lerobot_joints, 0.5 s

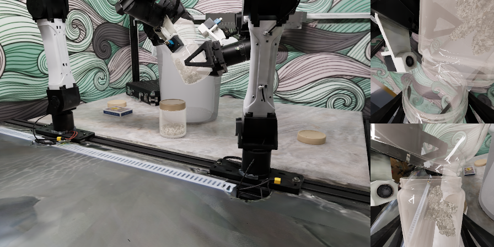R joints 22 79 58 -69 -73 -68, 144 -73 223, -35 89 -30, 90 23 -36, 85. L joints -87 85 85 -54 -65 82, 168 -15 323, 92 -19 -33, -9 74 -67, 85. Camera -626 -463 324, 84 45 -30, 47 -88 0
{"right_j1.pos": 21.5, "right_j2.pos": 79.3, "right_j3.pos": 58.0, "right_j4.pos": -69.4, "right_j5.pos": -73.2, "right_j6.pos": -67.9, "right_grip.pos": 91, "left_j1.pos": -86.7, "left_j2.pos": 85.5, "left_j3.pos": 84.7, "left_j4.pos": -54.3, "left_j5.pos": -65.5, "left_j6.pos": 82.2, "left_grip.pos": 90}

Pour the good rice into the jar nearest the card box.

{"right_j1.pos": 21.3, "right_j2.pos": 79.5, "right_j3.pos": 58.1, "right_j4.pos": -71.4, "right_j5.pos": -77.3, "right_j6.pos": -69.4, "right_grip.pos": 46, "left_j1.pos": -87.1, "left_j2.pos": 86.1, "left_j3.pos": 85.3, "left_j4.pos": -56.3, "left_j5.pos": -67.2, "left_j6.pos": 83.0, "left_grip.pos": 47}
